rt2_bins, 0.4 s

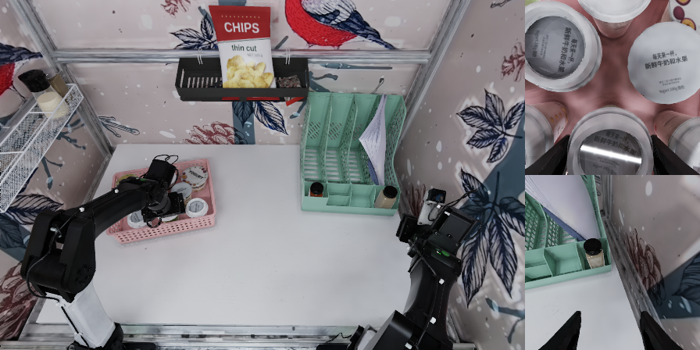R 301 -478 187, 77 -24 -59, -30 -95 0, 54. L 399 242 75, 34 10 -93, 27 -96 0, 72. Camera -110 -65 877, 64 0 -77, 1 -100 0

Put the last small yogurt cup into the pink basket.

0 128 128 128 128 128 128 93 126 129 124 128 132 128 52
